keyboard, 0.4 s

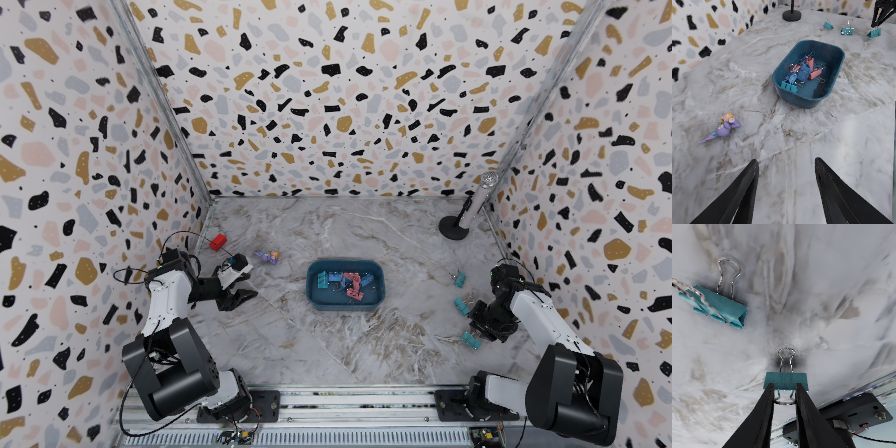R 419 835 300, -1 100 1, 73 2 -68, 19. L -225 737 387, 70 59 40, 50 0 -87, 59. Camera 891, 1 77 64, 100 -2 0

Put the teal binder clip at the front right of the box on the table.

R> f5 w2 i1 z25
